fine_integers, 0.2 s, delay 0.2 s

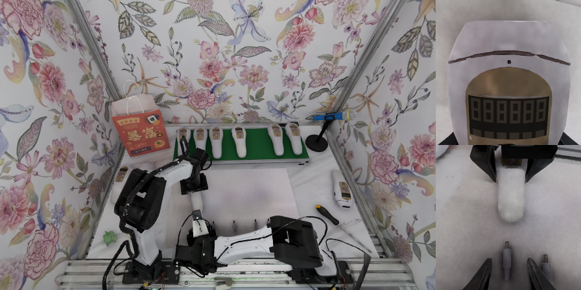R 148 135 44, 78 16 -60, 23 -97 3, 39. L 320 170 23, 14 1 -99, 23 -97 2, 66. Camera -136 62 875, 64 1 -76, 0 -100 -1
14826,13515,4442,-27239,-3338,-13710,3948,32040,17009,2299,31081,3710,2140,6566

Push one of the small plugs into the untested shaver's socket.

15110,13989,2716,-27163,-3271,-13643,3922,33124,16362,3025,30738,3594,2682,3423
